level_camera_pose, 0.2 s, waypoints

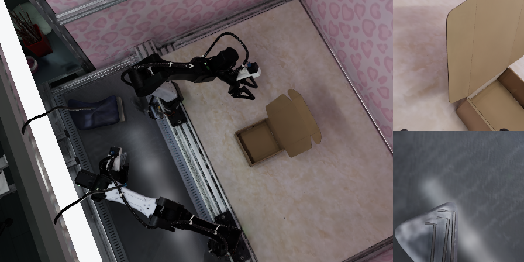R -304 1336 161, 13 81 57, 98 -4 -18, 52. L 224 1245 439, 84 35 -42, -28 -39 -88, 61. Camera 1386, 0 98 22, 100 0 0
R424834290513581557598496482052 L556811360584535458472461412061

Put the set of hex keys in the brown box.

R422838292512581557598498482052 L556811360584535458472462412062
